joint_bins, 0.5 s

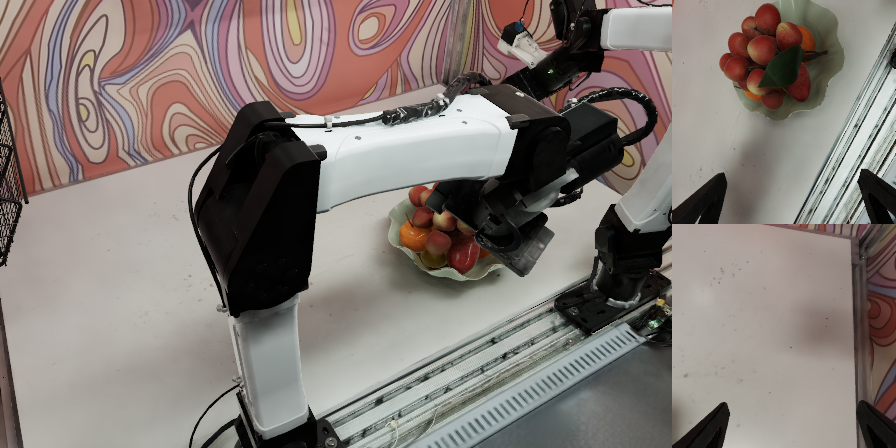R joints -20 81 61 -32 -13 -25, 367 -399 166, 65 0 -76, 13 -99 11, 94. L joints -94 89 83 -67 -33 -21, 69 -32 206, 52 -28 -81, -82 -44 -37, 95. Camera -301 385 659, 66 -38 -64, -50 -87 1

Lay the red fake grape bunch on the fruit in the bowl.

128 128 128 128 128 128 254 122 117 116 127 128 123 255
